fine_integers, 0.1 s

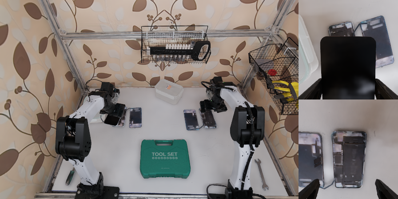R 458 -270 75, 17 2 -99, 12 -99 0, 91. L 395 283 114, 36 -6 -93, -17 -99 -1, 78. Camera -176 18 893, 66 7 -75, 7 -100 -4
45817,-26961,7459,-31166,-1825,-2673,9127,39531,28313,11412,30530,-2643,5704,7773

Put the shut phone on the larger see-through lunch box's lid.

45825,-26959,7468,-31166,-1824,-2677,9149,43843,33324,13207,30894,-17,6461,5508
